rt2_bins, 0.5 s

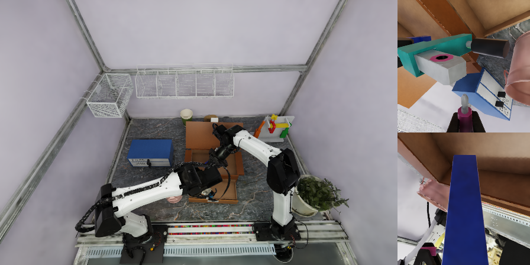R 245 11 162, -43 65 -62, -43 -76 -49, 12. L 203 92 198, 62 12 -77, -63 66 -40, 11. Camera -115 52 888, 63 0 -77, -1 -100 -1

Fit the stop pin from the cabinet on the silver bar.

0 128 128 128 128 128 128 255 127 126 126 129 129 127 255
